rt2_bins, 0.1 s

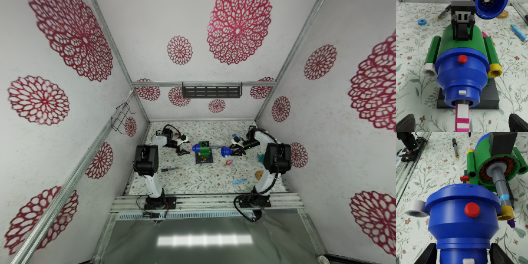R 295 -183 149, -10 87 -49, 99 4 -13, 51. L 349 132 126, 3 -90 -43, -100 -3 1, 92. Camera -137 65 878, 65 -1 -76, -2 -100 0

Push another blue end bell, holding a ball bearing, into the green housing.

0 139 121 123 125 117 126 226 128 128 128 128 128 128 0
